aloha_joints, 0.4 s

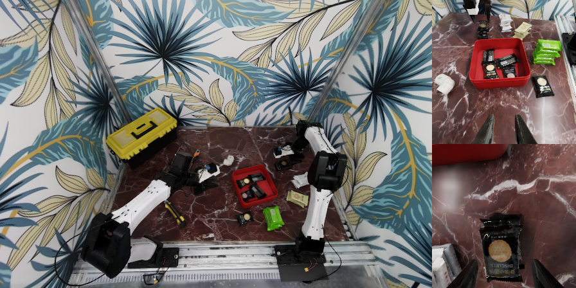R joints -10 131 117 -79 -11 -109, 430 -343 73, -5 20 -98, 99 16 -2, 59. L joints -26 76 50 -21 43 37, 251 53 174, 13 -83 -53, -99 -16 1, 22. Camera -109 70 895, 62 -3 -78, -2 -100 2
[-0.461, 1.319, 0.875, -0.375, 0.748, 0.644, 0.26, -0.177, 2.280, 2.040, -1.383, -0.197, -1.899, 0.68]

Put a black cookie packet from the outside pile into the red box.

[-0.461, 1.319, 0.875, -0.375, 0.748, 0.644, 0.26, -0.181, 2.237, 1.970, -1.320, -0.200, -1.920, 0.69]
